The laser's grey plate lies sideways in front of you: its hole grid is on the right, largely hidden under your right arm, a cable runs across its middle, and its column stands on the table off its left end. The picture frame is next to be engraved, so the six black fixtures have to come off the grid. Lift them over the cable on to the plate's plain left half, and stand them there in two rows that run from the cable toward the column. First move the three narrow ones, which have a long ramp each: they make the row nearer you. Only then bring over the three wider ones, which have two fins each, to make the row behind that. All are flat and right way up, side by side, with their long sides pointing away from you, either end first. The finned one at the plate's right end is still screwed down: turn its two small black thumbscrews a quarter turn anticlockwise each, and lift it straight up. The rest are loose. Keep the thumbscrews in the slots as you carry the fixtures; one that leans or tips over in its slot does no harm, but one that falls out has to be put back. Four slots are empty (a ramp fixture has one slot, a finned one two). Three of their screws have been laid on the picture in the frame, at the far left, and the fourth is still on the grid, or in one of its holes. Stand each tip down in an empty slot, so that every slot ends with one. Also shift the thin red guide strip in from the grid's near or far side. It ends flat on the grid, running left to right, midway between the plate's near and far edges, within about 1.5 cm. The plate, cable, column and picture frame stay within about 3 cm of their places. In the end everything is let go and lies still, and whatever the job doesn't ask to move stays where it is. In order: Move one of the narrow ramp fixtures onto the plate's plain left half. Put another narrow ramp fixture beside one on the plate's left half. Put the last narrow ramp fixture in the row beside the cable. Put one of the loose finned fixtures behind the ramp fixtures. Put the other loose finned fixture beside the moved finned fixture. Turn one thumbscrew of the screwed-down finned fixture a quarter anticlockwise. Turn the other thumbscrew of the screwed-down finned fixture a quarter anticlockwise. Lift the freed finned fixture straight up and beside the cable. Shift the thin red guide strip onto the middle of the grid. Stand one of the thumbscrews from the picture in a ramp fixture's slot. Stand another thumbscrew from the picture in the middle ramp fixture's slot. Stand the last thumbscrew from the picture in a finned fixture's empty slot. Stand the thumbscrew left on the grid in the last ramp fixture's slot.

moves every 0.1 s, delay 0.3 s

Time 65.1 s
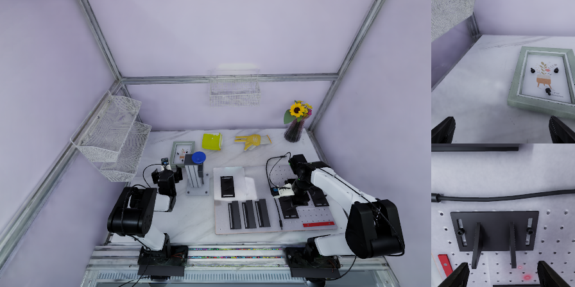C550 R585705334496600499495500600067 L431697377470537588595512527095

hold
hold
hold
hold
R499507497
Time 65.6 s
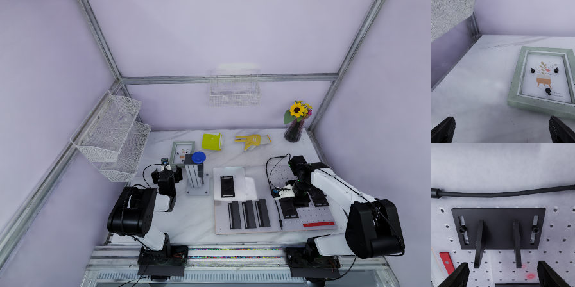C550 R586705333498600499495501600067 L431697377470537588595512527095

R498513494
R498512495
R498510500
R498508505503501501500
R498510504
R498510503
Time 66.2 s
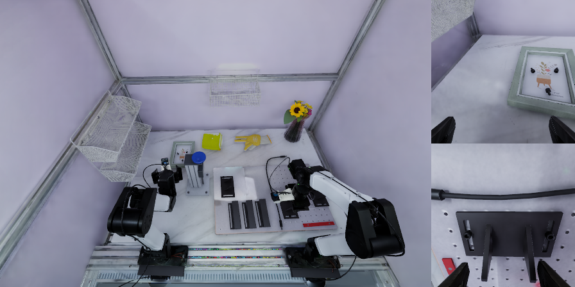C550 R586710330498600497495503600067 L431697377470537588595512527095

R498510503
R498510503
R498511502
R498511502
R498508501
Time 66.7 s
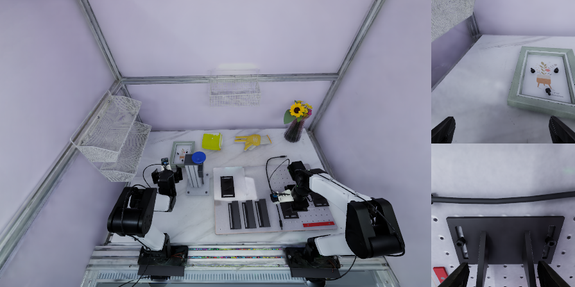C550 R586712331498600499495501600067 L431697377470537588595512527095

R498505502
R498503501
R498503500
R498503499
R498503499
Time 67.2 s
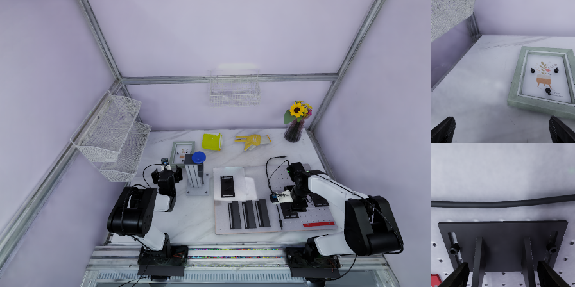C550 R586715331498600500495500600067 L431697377470537588595512527095

R499502499
R499501499
hold
hold
hold
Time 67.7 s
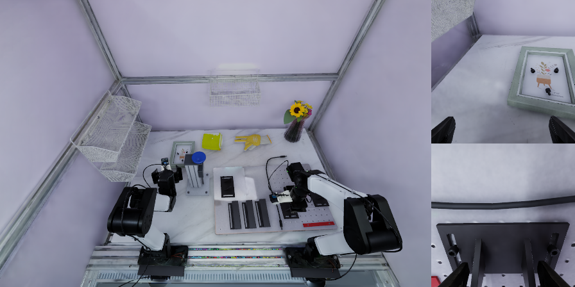C550 R586715331498600499495501600067 L431697377470537588595512527095

R499500500500500500475
R499500500500499500475
R499500500500500500487
R499500500500500500491
R499500500500500500491
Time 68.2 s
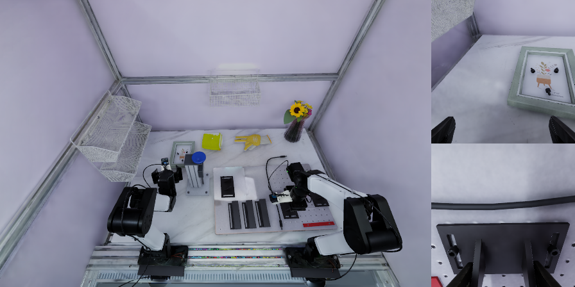C550 R586715331498600499496501600054 L431697377470537588595512527095

R500500500500499500491
R500498500
R500497500
R500493500
R500488500
R500472500
R500456501
R491450505
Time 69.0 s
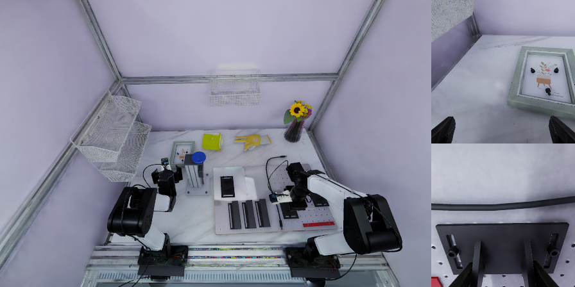C550 R586715331498600499496501600052 L431697377470537588595512527095

R483452507
R473467508
R468479510497502500490
R466489513497504500490
R465492516498505500490
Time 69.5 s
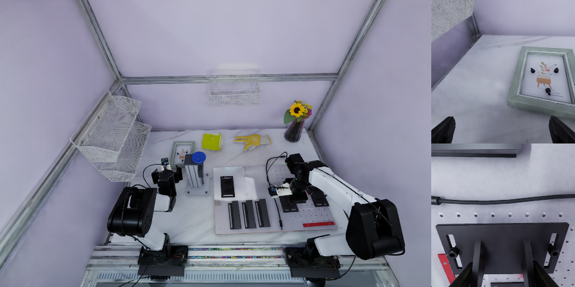C550 R581702335497600501493498600052 L431697377470537588595512527095

R464491519500505500490
R462490522501504500490
R473491517501504500490
R474491516501504500490
R473491516500504500490
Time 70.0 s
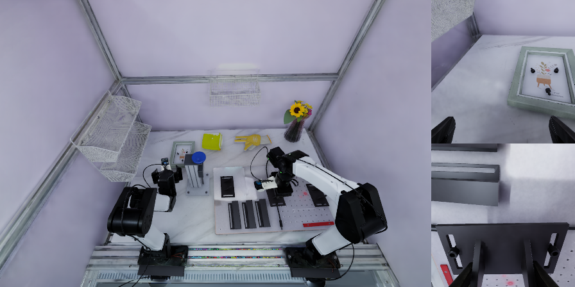C550 R566699341498600498491502600052 L431697377470537588595512527095

R465491521500503500490
R473493517501503500490
R474493515501503500490
R473491515500503500490
R465490521
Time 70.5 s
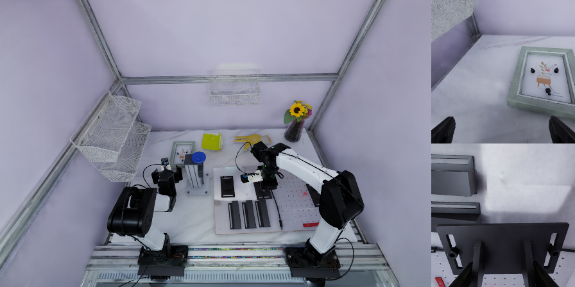C550 R551697350498600499492501600052 L431697377470537588595512527095

R474492517
R476500514500503499490
R476506513499503499490
R480505512
R487516509
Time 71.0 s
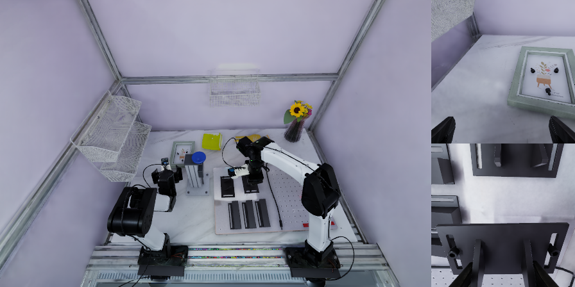C550 R539696356498600499493501600052 L431697377470537588595512527095

R496522505
R498522506
R498525505
R498523506
R497520507
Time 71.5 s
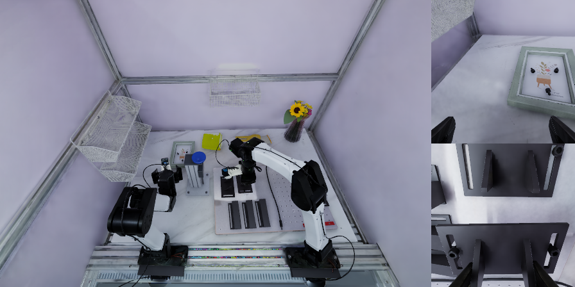C550 R534702358499600497494502600052 L431697377470537588595512527095

R497517507
R497514507
R499511505
R499510505
R499510504
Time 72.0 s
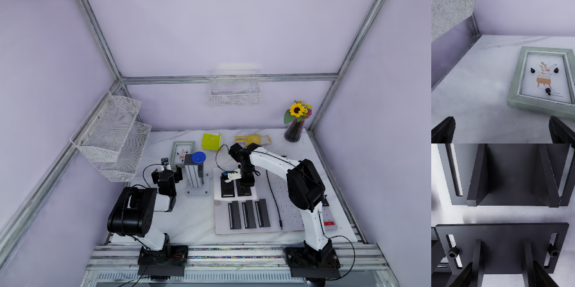C550 R533711358499600497494503600052 L431697377470537588595512527095

R499510504
R500511503
R500508503
R500505503
R500503504
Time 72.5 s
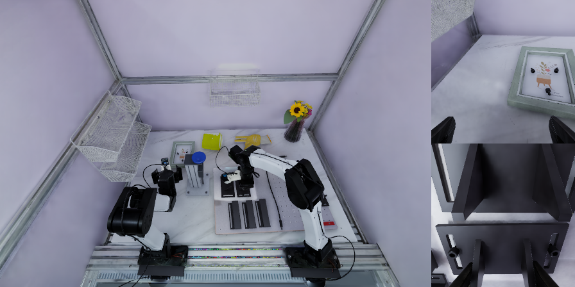C550 R533714358499600498494502600052 L431697377470537588595512527095

R500502503
R501502503
R501502502
R501501502
R501501502
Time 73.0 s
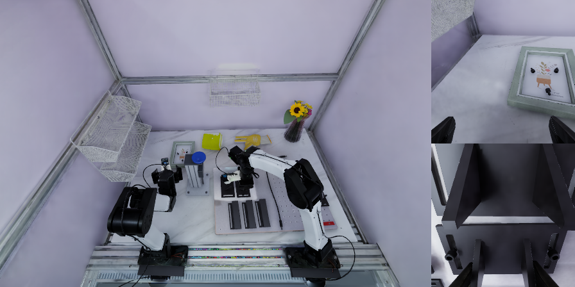C550 R533715359498600498494501600052 L431697377470537588595512527095

R501501502
R501501502
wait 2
R500501501500500500516
R500501501500500500516
R500500501500500500512
R500497500
R500496500
R500496500
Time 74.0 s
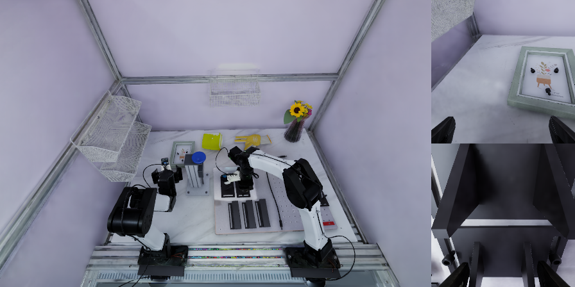C550 R533716359498600498495502600067 L431697377470537588595512527095

R500480500
R500464500
R503452499501502500500
R506448497501504500500
R519458491501510500500
R529467488501515500500
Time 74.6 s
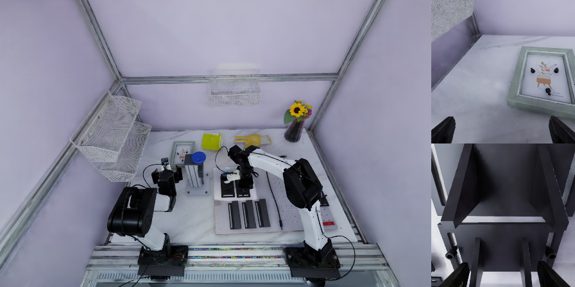C550 R532713359499600498495502600067 L431697377470537588595512527095

R539479486501521500500
R542489485501524500500
R542494486502526501500
R539495490504527502500
R537494493506527502460
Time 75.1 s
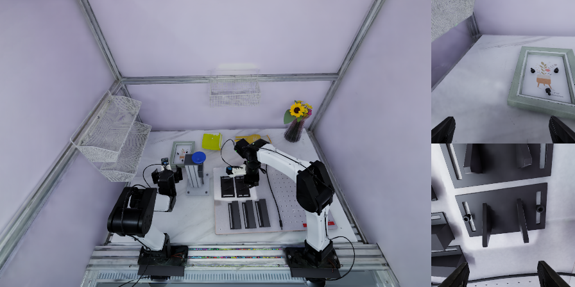C550 R543702356499600498514502599067 L431697377470537588595512527095

R536494494507527503460
R536495494507527502470
R537496494506527502491
R536496494506527502495
R537497493506527502500
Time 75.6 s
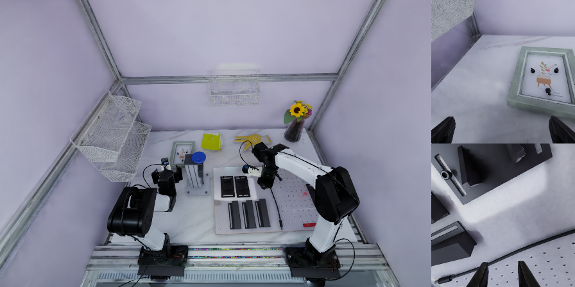C550 R560703350499600500547501588023 L431697377470537588595512527095

R537498492506527502500
R537498493506527501500
R537498493506527501500
R537498493505526501500
R538499492505526501500
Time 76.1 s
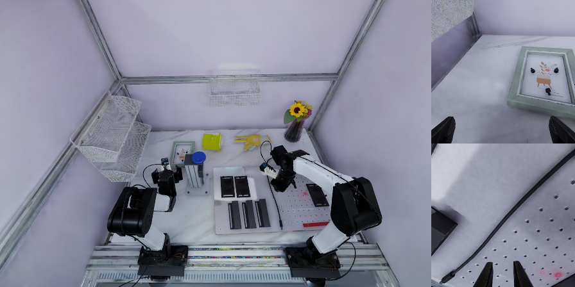C550 R574704345499600503572499569019 L431697377470537588595512527095

R538499492505526501500
R538499491505526501500
R537499491505525501500
R537499492505525501500
R536500492505525501500
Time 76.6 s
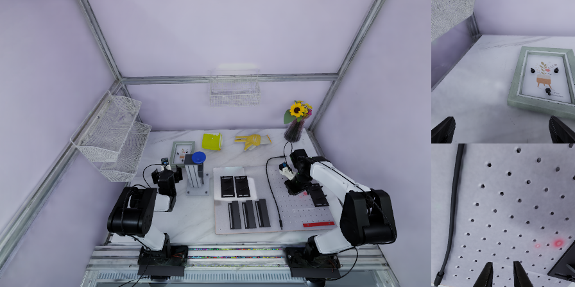C550 R592705340500600506594498535019 L431697377470537588595512527095

R536500492505525501500
R536500491505525501500
R536500491505525501500
R535500492506524501500
R532501493505522500500
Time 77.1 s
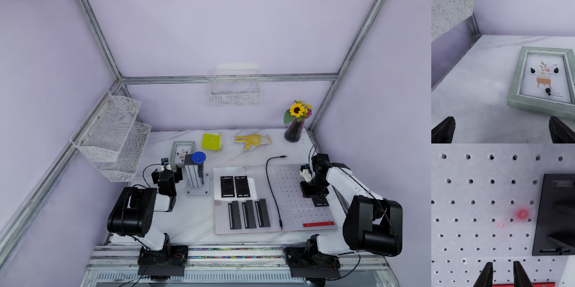C550 R607706335502600507600498504019 L431697377470537588595512527095

R528500494505520500500
R523500497505516500500
R518504498504513501500
R513507499504510501500
R509509499503507501500
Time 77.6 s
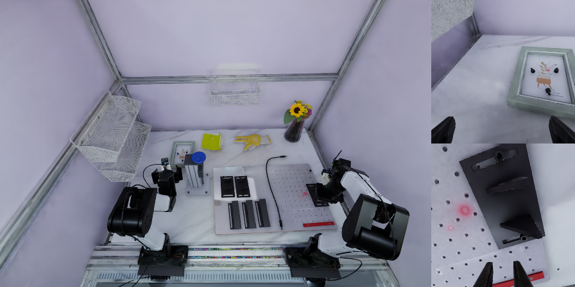C550 R621707330505600508596498472019 L431697377470537588595512527095

R506509499502506501500
R505507500502504501500
R503508501502503501500
R502510501
R501511501
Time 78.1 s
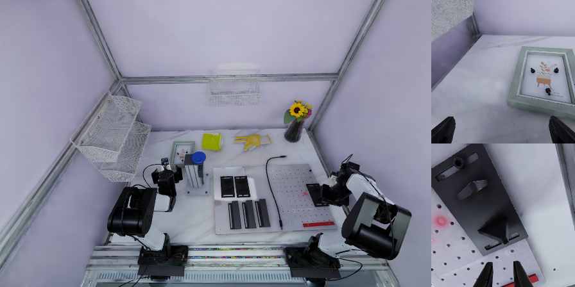C550 R626709329506599510592499460019 L431697377470537588595512527095

R500509501
R500505502
R500503502
R500502502
R499502501
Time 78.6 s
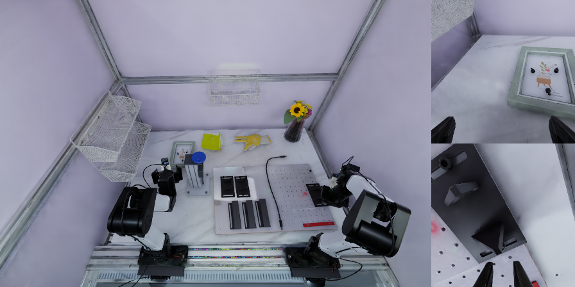C550 R627712328506599510591499458019 L431697377470537588595512527095

R499502501
R499502500
hold
hold
hold
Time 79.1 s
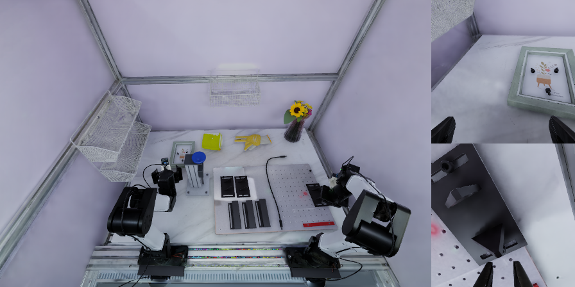C550 R627712329506599511591500458019 L431697377470537588595512527095

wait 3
R499504500
R499507501
R499506501
R499507502
R500507502
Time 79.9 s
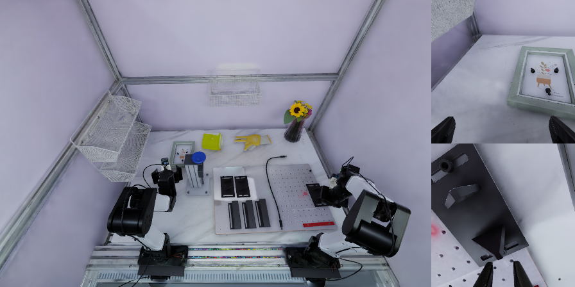C550 R627713329505599511591500458019 L431697377470537588595512527095

R500509502
R500509501
R500509502
R500506502
R501503502
